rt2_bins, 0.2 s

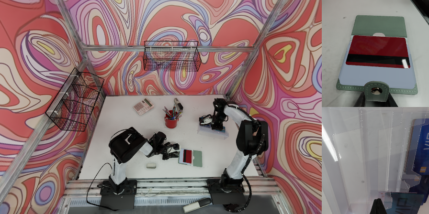R 336 -307 80, -3 -1 -100, 96 -27 -2, 0. L 184 -41 13, -10 -85 -51, -99 11 2, 21. Camera -124 74 888, 63 -1 -77, -2 -100 1

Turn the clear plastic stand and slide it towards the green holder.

0 124 129 128 128 128 128 255 128 128 128 128 128 128 216
